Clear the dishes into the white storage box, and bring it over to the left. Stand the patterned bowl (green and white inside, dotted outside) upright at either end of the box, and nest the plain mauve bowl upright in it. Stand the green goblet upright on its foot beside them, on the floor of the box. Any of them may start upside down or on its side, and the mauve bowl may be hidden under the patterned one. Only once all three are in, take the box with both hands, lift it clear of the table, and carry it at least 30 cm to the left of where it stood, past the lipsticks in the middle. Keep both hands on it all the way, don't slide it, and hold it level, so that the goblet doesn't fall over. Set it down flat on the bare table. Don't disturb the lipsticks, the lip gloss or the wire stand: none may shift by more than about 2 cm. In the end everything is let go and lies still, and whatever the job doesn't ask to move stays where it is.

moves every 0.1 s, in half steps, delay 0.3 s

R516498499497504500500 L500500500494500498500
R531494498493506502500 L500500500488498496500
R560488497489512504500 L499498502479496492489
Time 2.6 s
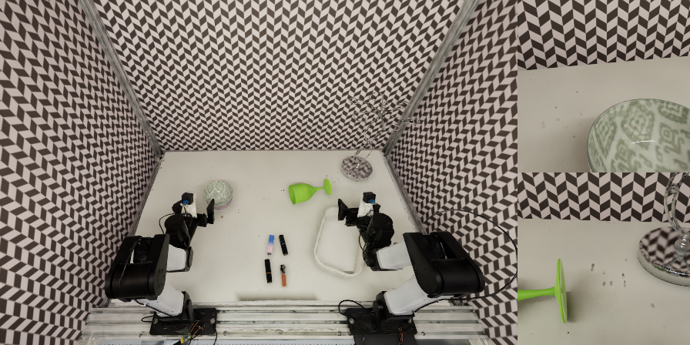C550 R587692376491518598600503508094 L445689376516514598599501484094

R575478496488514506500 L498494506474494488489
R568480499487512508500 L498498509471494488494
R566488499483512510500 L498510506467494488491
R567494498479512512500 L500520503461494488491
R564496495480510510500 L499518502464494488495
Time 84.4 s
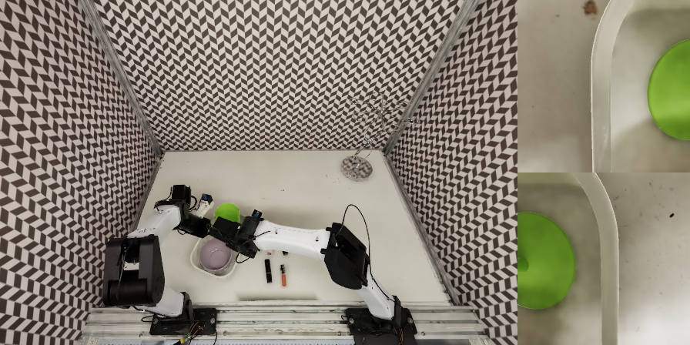C550 R485707338490593535590523463025 L452709352531593519590478462025

R501420486 L488424496
R504388475 L478392489
R509366462 L471374478
R514362451 L471376468
R520358447 L476388459
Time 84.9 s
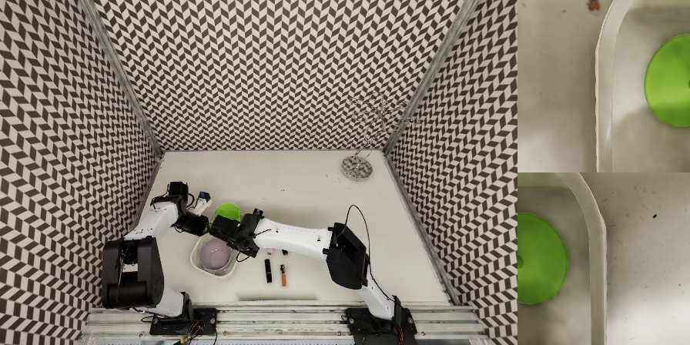C550 R486701338493594534591520463025 L449701352531593518590478463025

R523394462 L492430461494506498500
R524430478 L502462467494506498500
R524460488 L509484474494506498500
R515466494 L508488483
R508464496 L506486492
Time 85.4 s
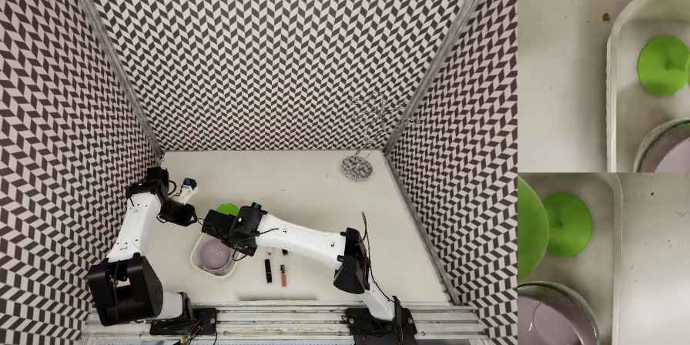C550 R486684331492594533591520463025 L443684350530593520590479463025

R505464496504500505500 L505486496
R501464498505500506500 L506486499
R498468499504500508500 L504486501
R498480499504500505500 L502490501
R498494499 L502496501
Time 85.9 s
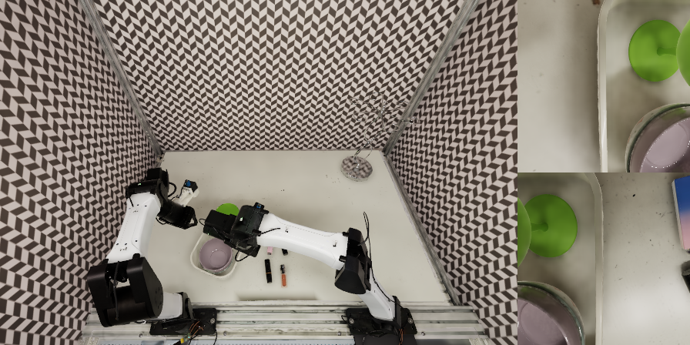C550 R488682331494594533591519463025 L444683348531594517590478462025

R498504499
R498508499
R497508500
R497508500
R497508500
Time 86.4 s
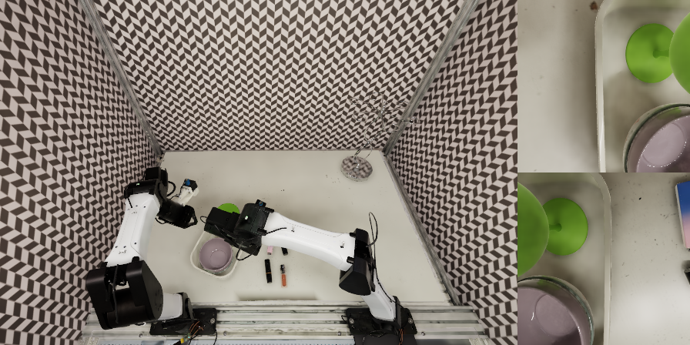C550 R488679330491593535590522463025 L444682348531593518590478462025

R497508500
R497508500
R500508500
R500508500
R500508500
R500508500
R500508500
R500506500
R500506500
R500506500
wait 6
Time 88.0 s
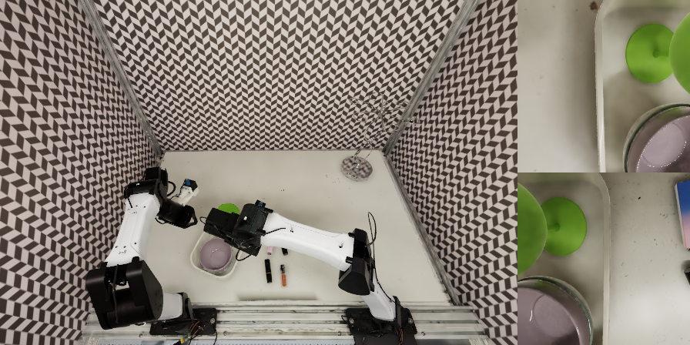C550 R488679330492594535590521463025 L444682348531593518590478462025

hold
hold
hold
hold
hold
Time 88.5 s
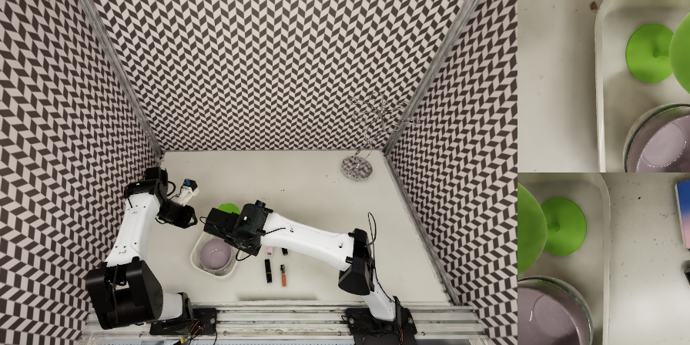C550 R488680330492594535590521463025 L444682348531593518590478462025

hold
hold
hold
hold
hold
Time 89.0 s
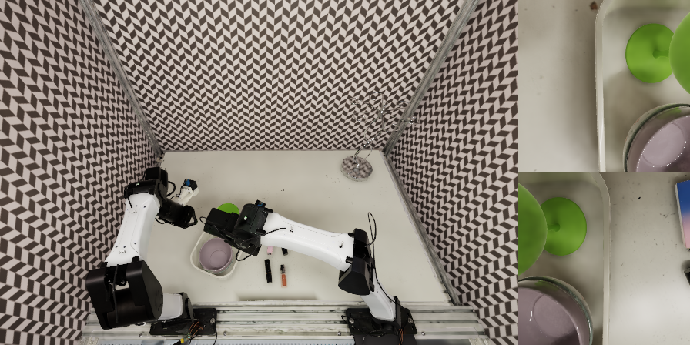C550 R488680330492594535590521463025 L444682348531593518590478462025

done
